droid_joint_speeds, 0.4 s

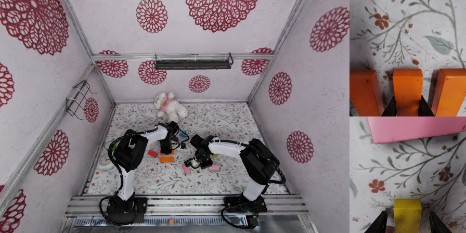R joints 41 102 59 -46 -1 -67, 220 -108 19, 0 0 -100, 95 31 1, 54. L joints -33 116 77 -52 1 57, 300 108 20, 0 0 -100, -100 1 0, 28. Camera -128 52 887, 64 0 -77, -1 -100 -1

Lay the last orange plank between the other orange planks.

[0.00, -0.01, -0.02, 0.02, 0.00, -0.01, 0.76, 0.00, 0.00, 0.00, 0.00, 0.00, 0.00, 0.56]
